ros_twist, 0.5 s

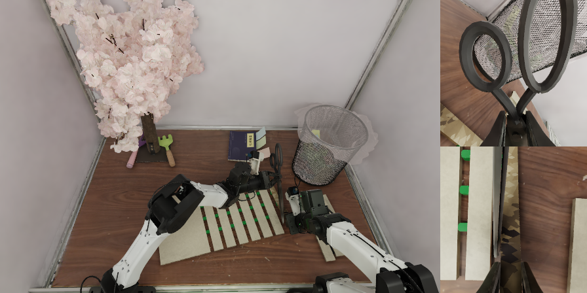R 249 -251 44, 46 13 -88, 26 -96 -1, 21. L 397 -209 102, 36 -92 -16, -46 -32 83, 22. Camera -148 24 888, 66 -1 -75, 0 -100 2

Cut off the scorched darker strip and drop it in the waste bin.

right_twist: {linear: {x: 0.000, y: 0.000, z: 0.001}, angular: {x: 0.00, y: 0.00, z: 0.00}}
right_gripper: {position: 0.000}
left_twist: {linear: {x: 0.002, y: 0.004, z: 0.001}, angular: {x: -0.01, y: 0.03, z: -0.02}}
left_gripper: {position: 0.000}
